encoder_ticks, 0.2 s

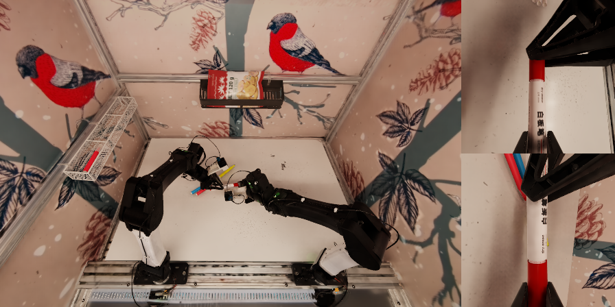R joints 47 90 53 0 10 -68, 323 -3 144, 65 45 -61, 64 12 76, 16. L joints -15 106 80 -57 50 52, 314 86 144, -14 -74 -66, -91 -16 38, 15. Camera -100 46 874, 64 0 -77, 0 -100 1
2582,3067,2648,2043,2157,1272,16,1877,3258,2956,1403,2611,2639,15

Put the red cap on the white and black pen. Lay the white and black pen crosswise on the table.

2601,3069,2651,2074,2098,1274,0,1863,3257,2959,1432,2643,2630,0
